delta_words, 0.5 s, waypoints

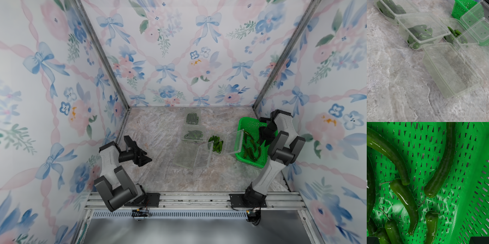R 532 807 436, -2 100 -3, 98 1 -19, 29. L -219 758 331, 80 41 44, 59 -39 -71, 74. Camera 886, 0 78 62, 100 1 0

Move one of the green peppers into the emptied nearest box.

R left 141 up 127 near 16 tipaway 24 ccw 2 tipright 7 open 5 L right 0 tipaway 0 open 1
